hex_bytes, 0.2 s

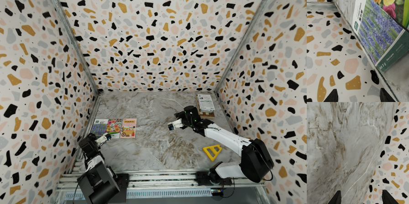R 173 740 481, -39 66 64, -34 -75 57, 50. L -399 816 368, -44 46 78, 22 89 -40, 50. Camera 902, 1 76 64, 100 -2 0

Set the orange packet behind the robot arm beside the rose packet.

8008008008008008007A28825D670281B82F82479F
